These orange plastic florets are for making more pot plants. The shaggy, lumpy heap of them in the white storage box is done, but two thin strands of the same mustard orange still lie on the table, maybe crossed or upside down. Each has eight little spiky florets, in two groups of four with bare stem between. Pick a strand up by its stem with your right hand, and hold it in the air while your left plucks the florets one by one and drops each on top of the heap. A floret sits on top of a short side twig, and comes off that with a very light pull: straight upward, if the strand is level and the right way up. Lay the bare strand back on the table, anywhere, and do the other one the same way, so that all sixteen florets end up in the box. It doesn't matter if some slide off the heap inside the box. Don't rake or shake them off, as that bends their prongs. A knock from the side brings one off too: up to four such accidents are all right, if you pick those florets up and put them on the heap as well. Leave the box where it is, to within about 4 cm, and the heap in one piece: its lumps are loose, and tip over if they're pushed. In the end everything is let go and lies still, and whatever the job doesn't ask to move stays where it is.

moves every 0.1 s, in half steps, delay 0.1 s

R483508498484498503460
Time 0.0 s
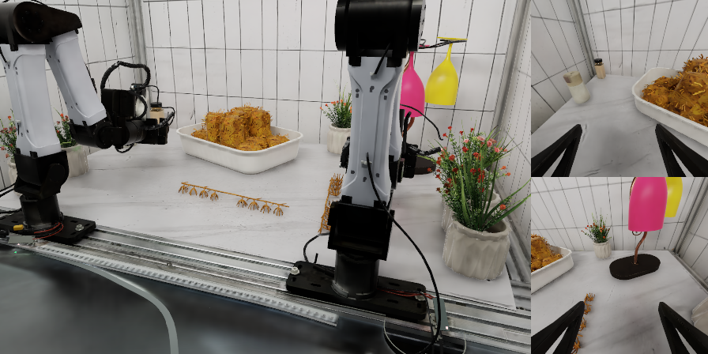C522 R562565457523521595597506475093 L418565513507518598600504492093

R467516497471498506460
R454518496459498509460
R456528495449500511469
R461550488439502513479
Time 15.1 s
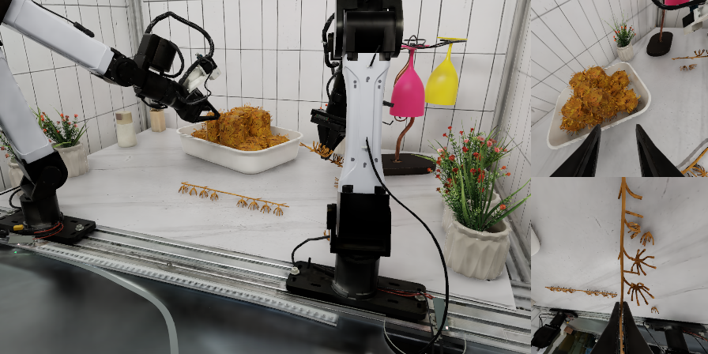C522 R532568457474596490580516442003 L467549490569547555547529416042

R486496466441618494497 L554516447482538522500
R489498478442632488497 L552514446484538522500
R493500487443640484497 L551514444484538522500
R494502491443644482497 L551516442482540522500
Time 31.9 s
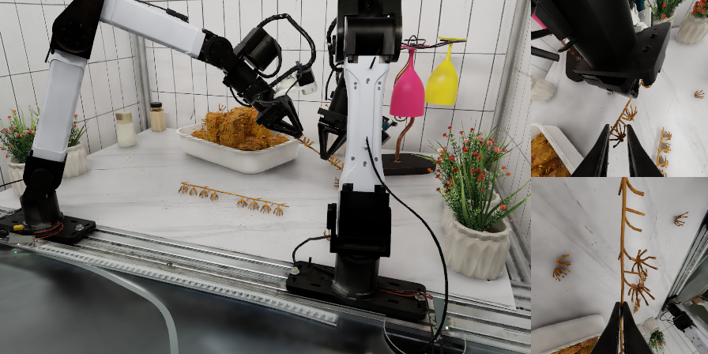C522 R531567453466592480454466418003 L518555462572569503488517402019

L502502500502500500483
L504496501502500498483
L509488502503500497483
L513480503503500495490
L519470502505502493490
L521468504504502491490
L521464504506502489490
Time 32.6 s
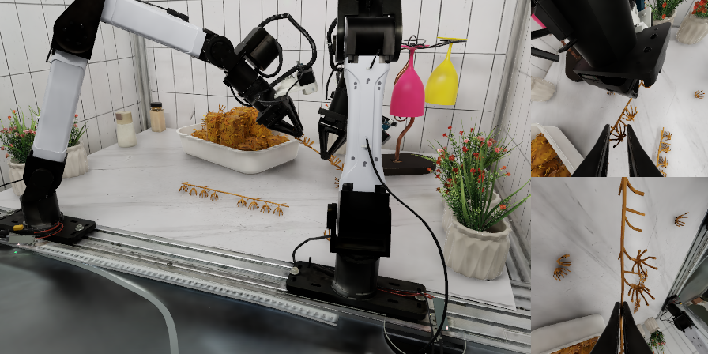C522 R531567453466592481454466418003 L518554462572570503488517402019

L504460528508494488490
L485460552508486488490
L473458571508480488490
L460454589510474488490
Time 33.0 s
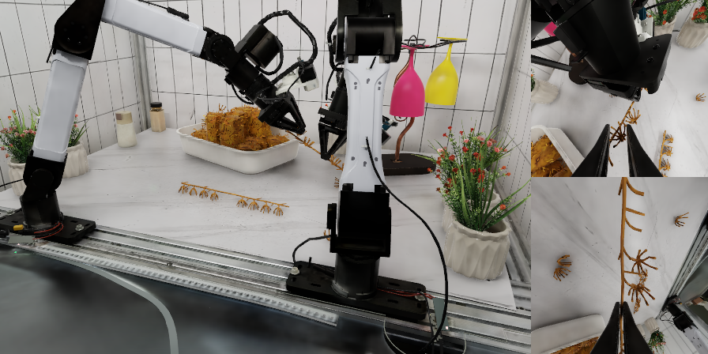C522 R531567453466592481454466418003 L519553464573568504489518402019

L449448595512470487490
L450440589513470485490
L449438587513470485490
L453438584513472485490
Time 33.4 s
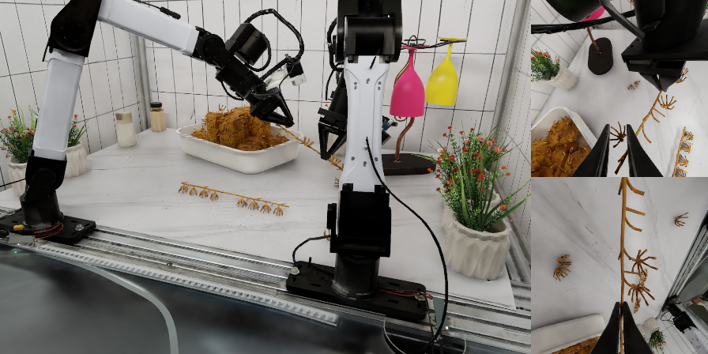C522 R531567453467592481454466418003 L512551477573566515502520402019

L451440586513470485490
L449442587514470487490
L447444587514470487490
L447446587514470487490
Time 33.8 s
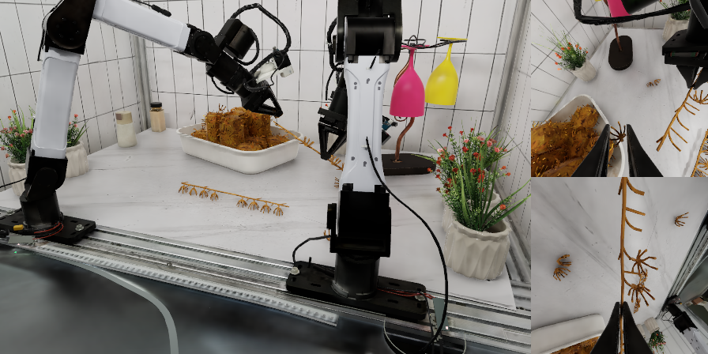C522 R531567453467592481454466418003 L506548489573563526515523404019

L447450585514470489490
L445454586514470489490
L445458586512470489490
L445462586512470489490
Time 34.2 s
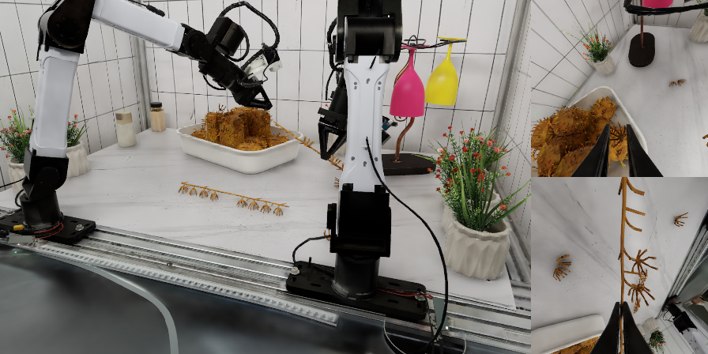C522 R531567453466592480454466418003 L500547500570561536526525407019

L445468586512470491490
L447476585511470494490
L447484587509472496490
L448492589507474496490
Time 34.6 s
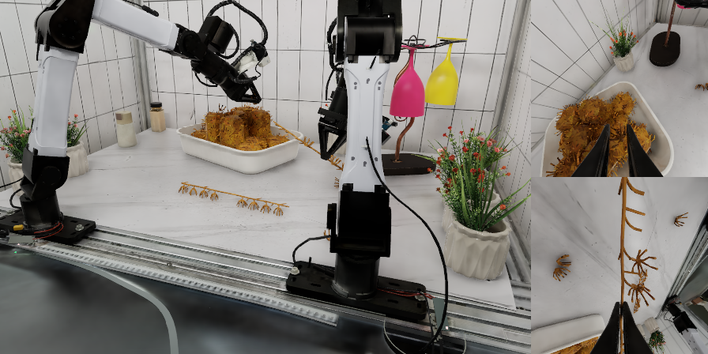C522 R531567453466592480454466418003 L491545513566558548540527412019

L449498593505476497490
L451494597505476497490
L455486594507478496490
L454482592509478496490
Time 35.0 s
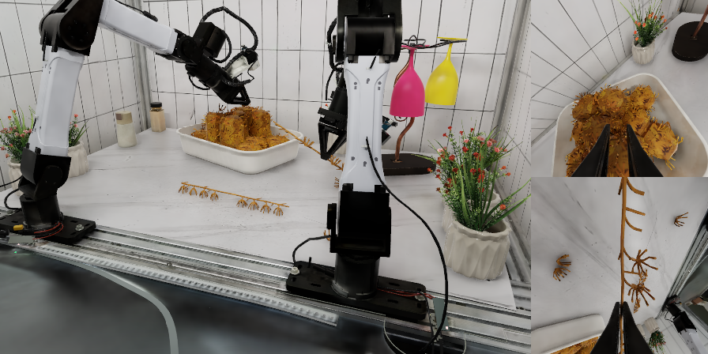C522 R531567453466592480454466418003 L484549525560559554549526417019

L452486590509478496490
L452488590507478496490
L461484576509482496490
L468478562509486496490
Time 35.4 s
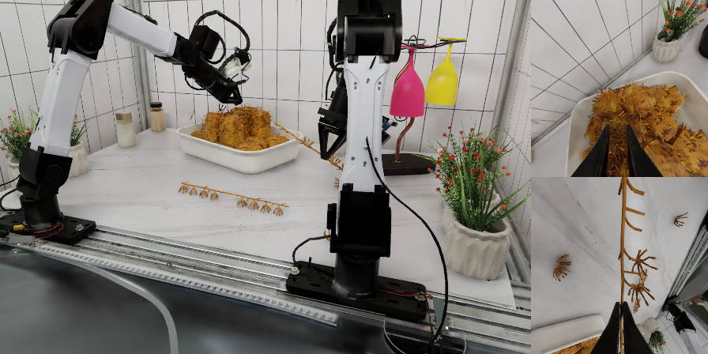C522 R531567453466592480454466418003 L478551536555559559556526421019

L480474539509490496524
L490468529509492496524
L505464495510498498520
L520462469510500498500
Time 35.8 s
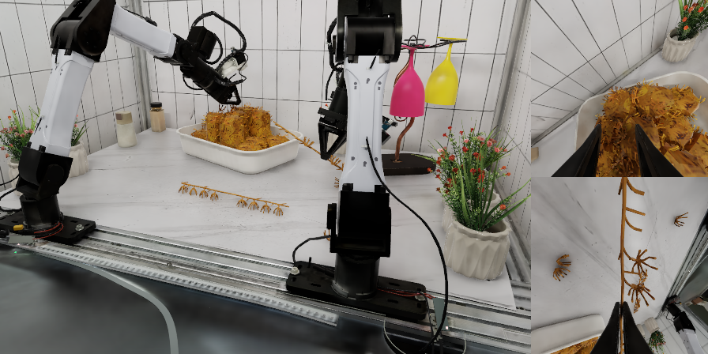C522 R531567453466592480454466418003 L475551541553558561559527424041

L527458445509504496500
L535452425511508495500
L536434422515508493500
L533422427518506490500
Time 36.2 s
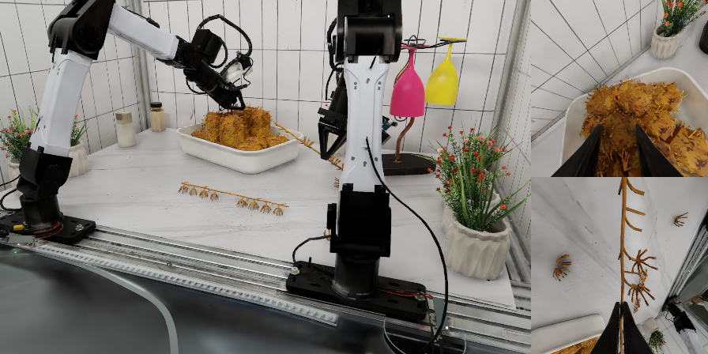C522 R531567453466592480454466418003 L478553534554561558556526421041

L530424430518506488500
L528434432516504488500
L528438432514506489500
L530440430514506489500
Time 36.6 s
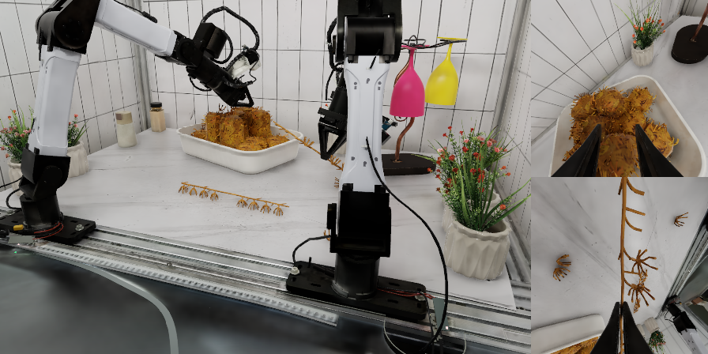C522 R531567453466592480454466418003 L486548520561557556549528418041

L528440430514506489500
L528442430514506489500
L530444430514508487500
L526446433514506487500
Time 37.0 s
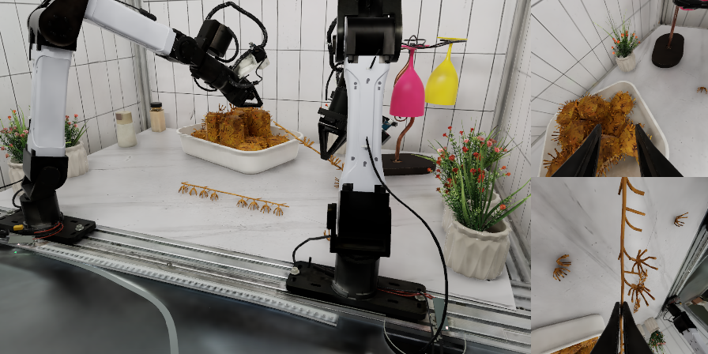C522 R531567453466592480454466418003 L492546509565555553544529415041

L526452433512506487500
L528454432512506487500
L528458432510508490500
L528462430510508490500
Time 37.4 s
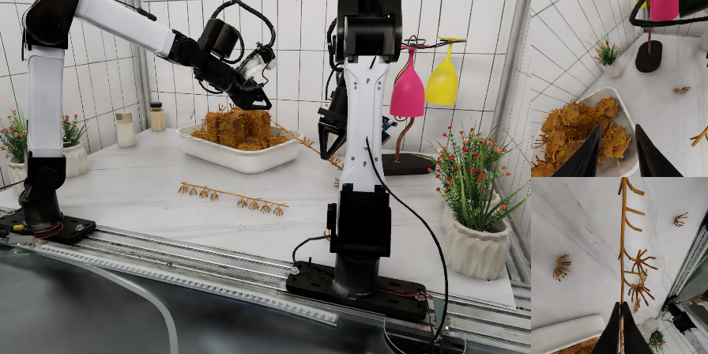C522 R531567453466592480454466418003 L499545494571553548537530412041

L528466430510508490500
L528468430508508490500
L528470430508508490500
L528470430506510490500
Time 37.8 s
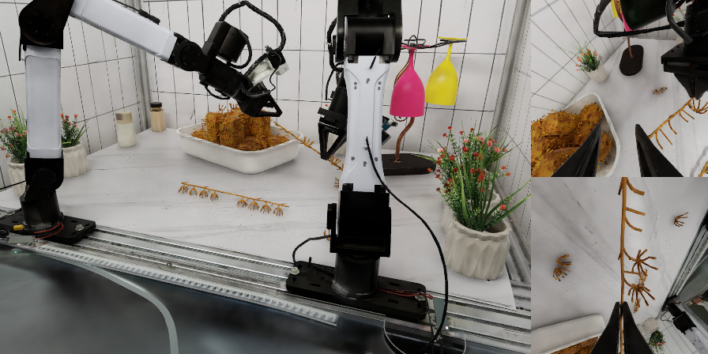C522 R531567453466592480454466418003 L506546481575552541529530409041

L526472433506510490500
L528474432506510490500
L530478432504512491500
L531482434505512493500
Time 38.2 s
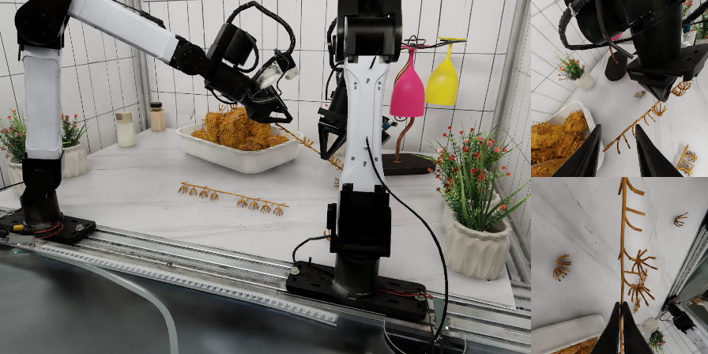C522 R531567453466592480454466418003 L512546468579552534521530407041

L520482459505506493500
L519488467503504495500
L519492475503502497500
L523496473503504497500
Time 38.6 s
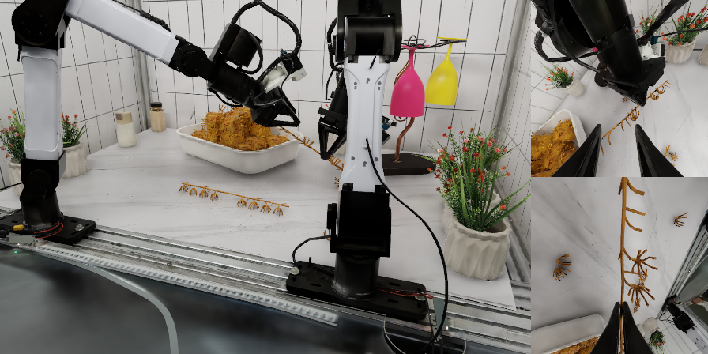C522 R531567453466592480454466418003 L515546459581551529514530406041

L520492479
L521488491503500495500
L521484502503498493500
L524484505503496493500
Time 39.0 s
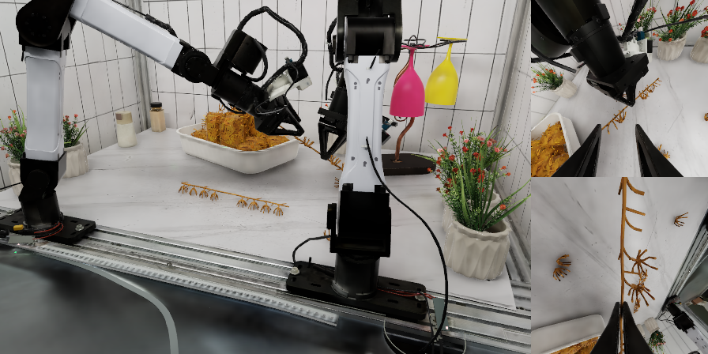C522 R531567453466592480454466418003 L517549455581553525510530405041

L523486503503498493500
L523484501505498493500
L521482502505498493500
L521480504505498493500
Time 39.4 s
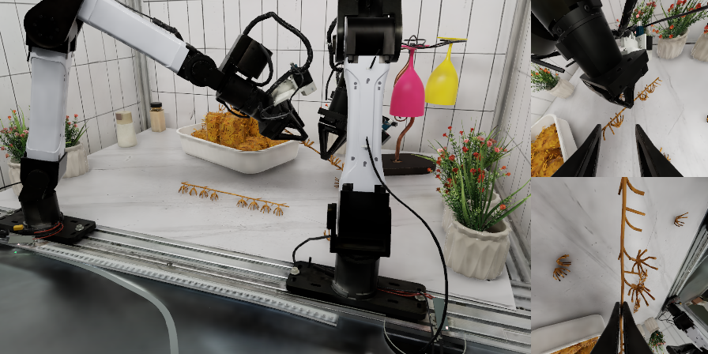C522 R531567453466592480454466418003 L519552454580555525509530405041

L520476506505496493500
L516472507505496493500
L511472506505496493500
L508474507505496493500
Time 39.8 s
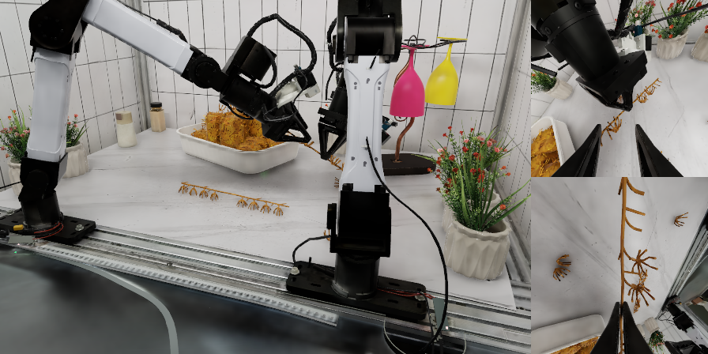C522 R531567453466592480454466418003 L521553454580555524508530405041

L508476507505496493500
L508476507505496493500
L508476507505496493500
L507478505503498493500
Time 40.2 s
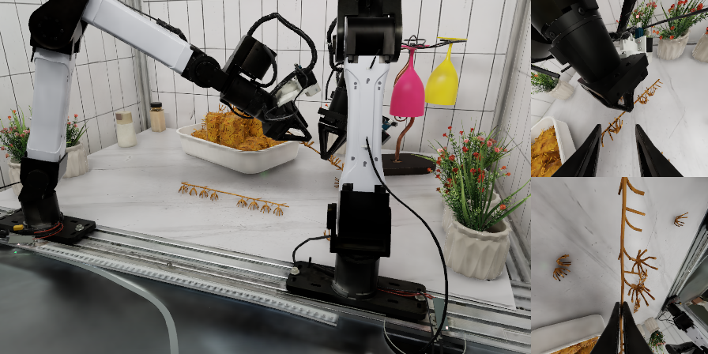C522 R531567453466592480454466418003 L521552454580554526510531405041

L503486503
L500492502
L498496500
hold
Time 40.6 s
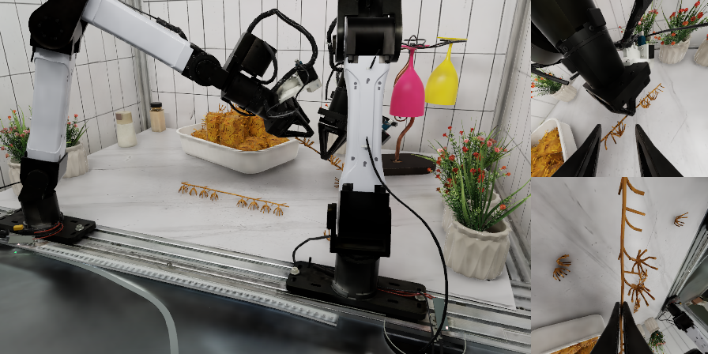C522 R531567453466592480454466418003 L522550455581552527511531406041

hold
L501502504
L503506505
L506518509498498502500
L507526513
L505534515497498507500
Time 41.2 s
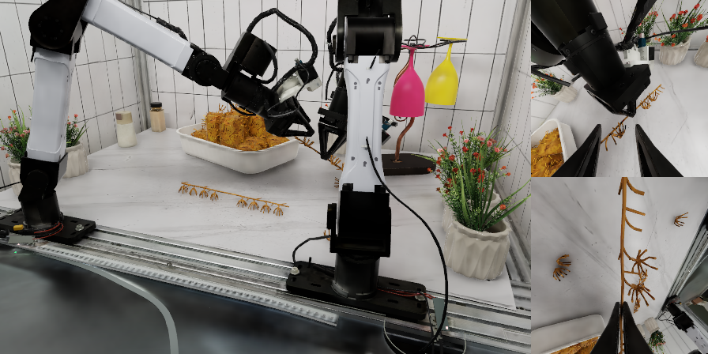C522 R531567453466592480454466418003 L523550455582551527511531406041

L505536513497498507500
L505532511497498507500
L505528511497498505500
L503528514497498505500
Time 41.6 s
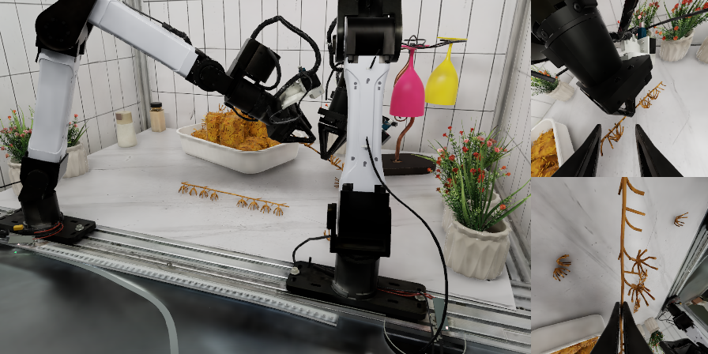C522 R531567453466592480454466418003 L523553455580553526510531406041

L503528514497498505500
L503524514
L501518512
L501512512
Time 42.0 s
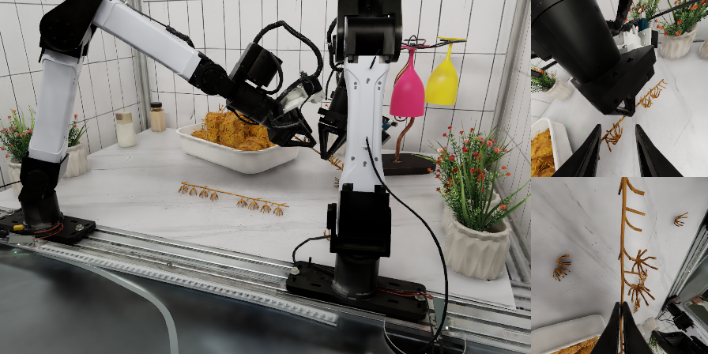C522 R531567453466592480454466418003 L524556456580555526510531405041

L500510510
L500510510
L500512510
L500510510
L499510506
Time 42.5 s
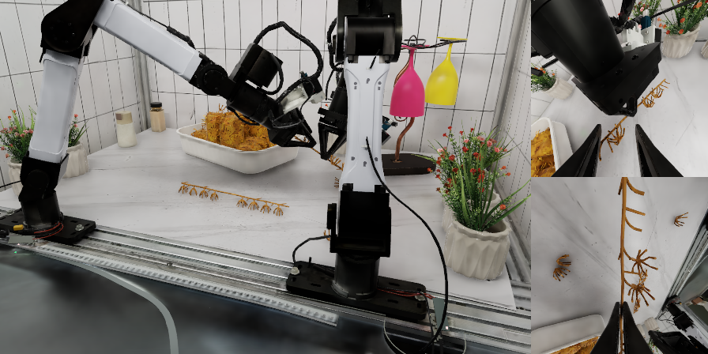C522 R531567453466592480454466418003 L524557457579555527511531405041

L500504500
hold
hold
hold
L502502498500500502460
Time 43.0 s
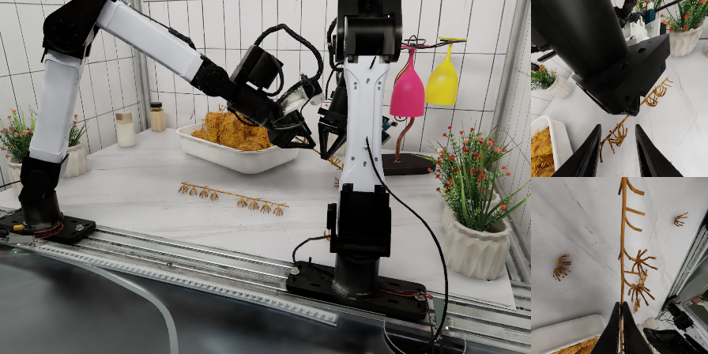C522 R531567453466592480454466418003 L524557457579555527511530405041

L500502500500500502460
L500502500500500502481
L500500502500500500482
L504494501502500500482
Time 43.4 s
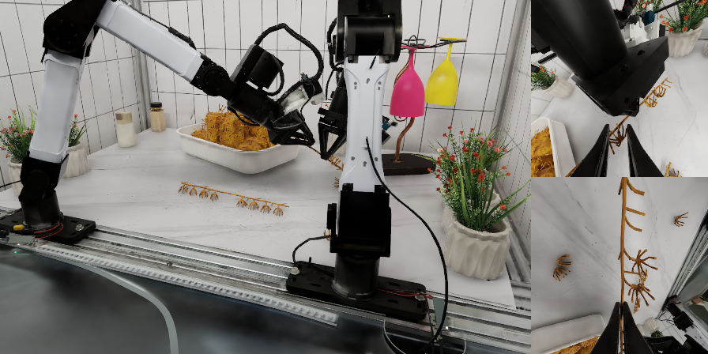C522 R531567453466592480454466418003 L524557457579555527511530405020

L509488502502500498490
L511480502503500495490
L515472501503500493490
L506474499503500493490
L498474498503500495490
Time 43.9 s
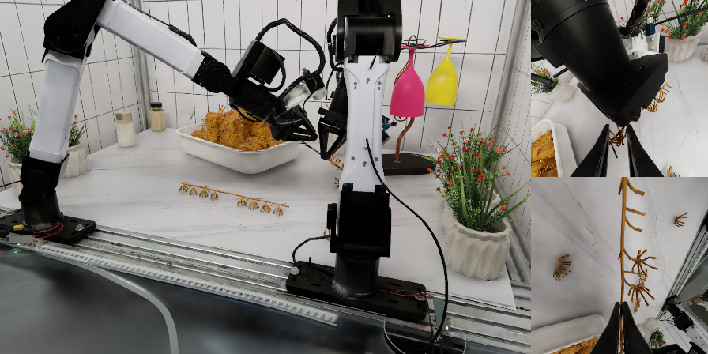C522 R531567453467592480454466418003 L525554458580553527512530405020

L478468493503500493490
L462454486503500493490
L450454513503494493490
L444454543503488493490
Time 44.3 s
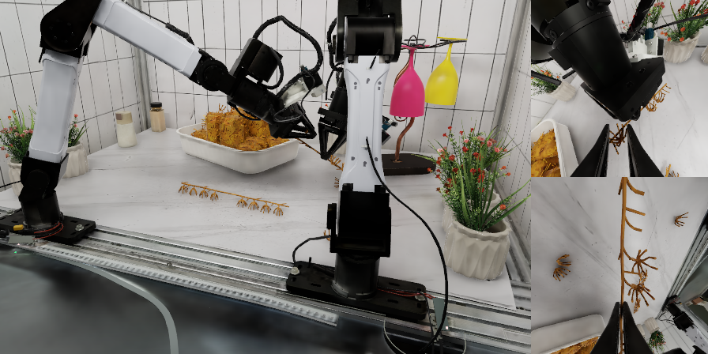C522 R531567453466592480454466418003 L524553457580553527512531406020

L444470563501484496490
L439490577500480500490
L438496575498480500490
L441492566498482498490
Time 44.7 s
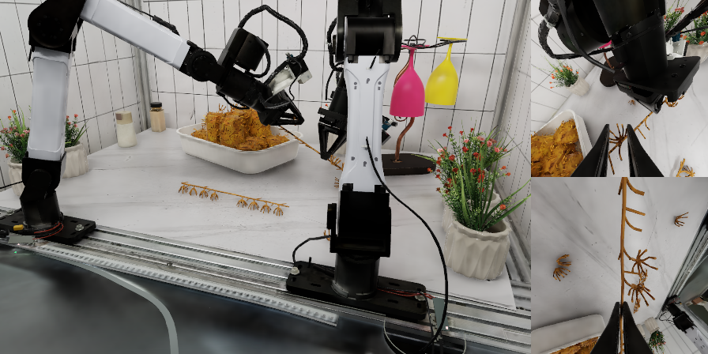C522 R531567453466592480454466418003 L517548468579550535521531407020

L443484566500482498490
L443482566499482496490
L443484566499480496490
L440486564500480498490
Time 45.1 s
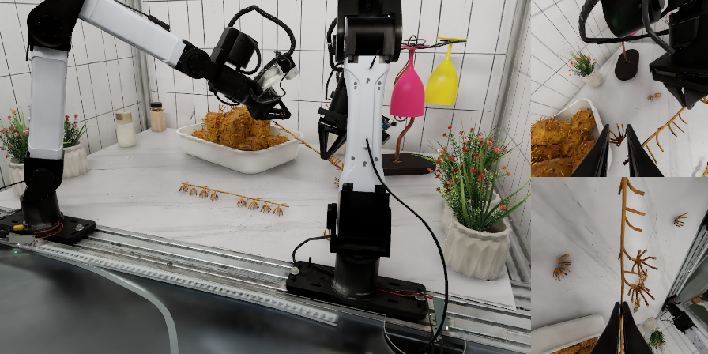C522 R531567453466592480454466418003 L510547480575550543531530410020

L442486564500480498490
L443484566500480498490
L441484566500480498490
L443484568502480498490
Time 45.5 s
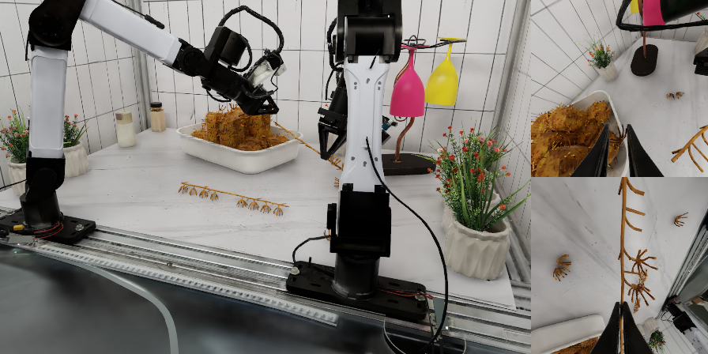C522 R531567453466592480454466418003 L504547491571550549540529413020

R488484519513492505497 L445482567502480498490
R475466536527484511497 L447482567501480496490
R464452553540478514497 L449484568501480496490
R459442564548474514497 L452484572501480496490
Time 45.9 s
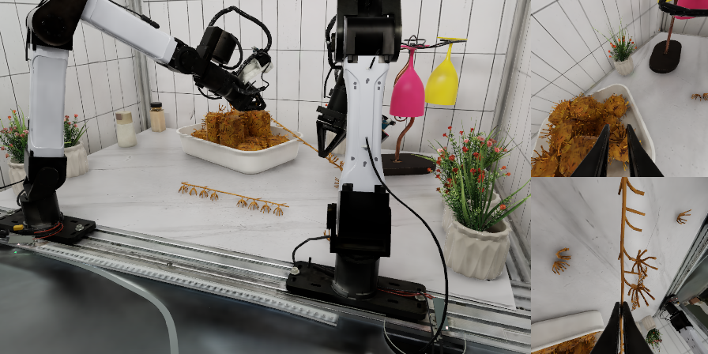C522 R529565455465592483458468415003 L494547504565550558551528419020

R458450571552472513497 L455488573502482498490
R459458576554472513497 L457496573500482500490
R460474578555472510497 L457508573498482500490
R459480585557472510497 L456514571498482502490
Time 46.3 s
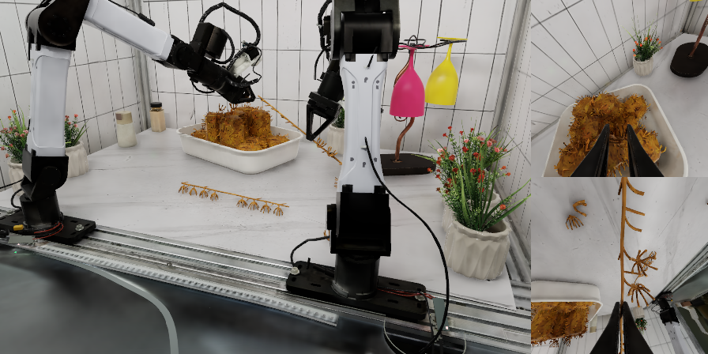C522 R523558462460592498471485405003 L487544517559547565560528425020

R472486568566438502497 L454516571498482502490
R484494549571406495497 L454514571498484502490
R497500531575380486497 L454510571498484500490
R499500525578366483497 L454508571500484500490
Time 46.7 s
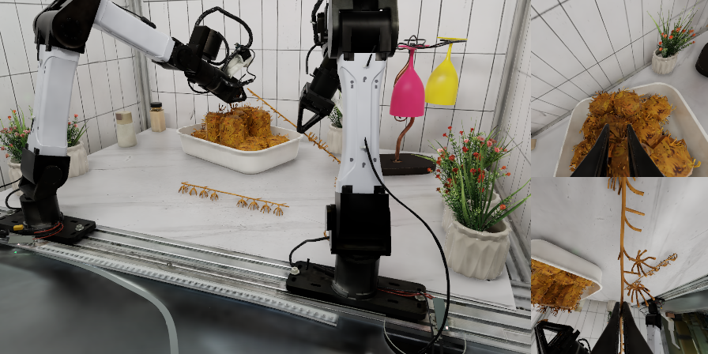C522 R519556469457590509501511401003 L480546529552548570567528431020

R500500520580358481497 L463508557500488500490
R500500518581354478497 L472508541498490500490
R502500518581352478497 L486504521500496502524
R502500518581352478497 L495500507500498500524
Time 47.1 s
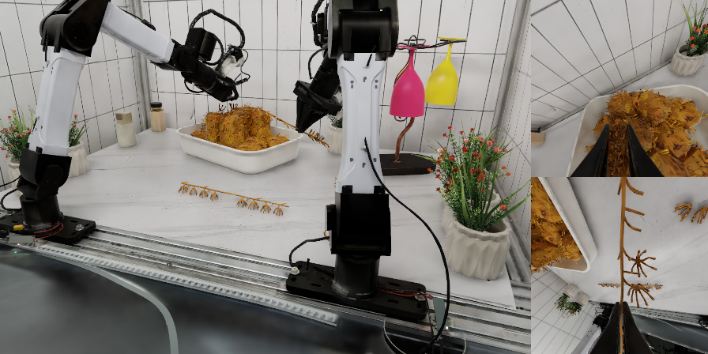C522 R518556469456589510555535424003 L474547538548548574572527436020

R502500518581350478497 L503500477498512502520
R502500518581350478497 L510502453497524505500
R502500518583350478497 L514502432495536507500
R502500518583350478497 L512498413498542509500
